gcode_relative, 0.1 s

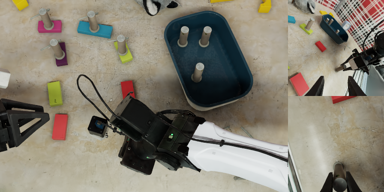R 178 39 61, 11 42 -90, 95 -31 -3, 20. L 224 208 167, 37 -87 -32, -59 -49 64, 38. Camera -2 0 853, 36 0 -93, 0 -100 0

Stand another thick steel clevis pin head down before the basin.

T1 G91 G1 X-0.5 Y-0.4 Z-2.7 A0.0 B0.2 C0.1 S0.0
T2 G91 G1 X0.0 Y0.0 Z0.0 A0.0 B0.0 C0.0 S38.4
